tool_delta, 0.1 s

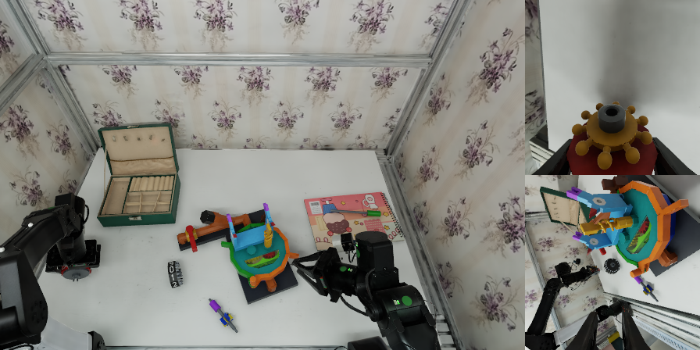R 97 663 292, -74 52 43, 38 85 -36, 22. L -495 809 351, -30 95 -5, 91 30 26, 69. Camera 867, 1 76 65, 100 -2 0

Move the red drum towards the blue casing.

R500500500500500500501 L492506517500497502459
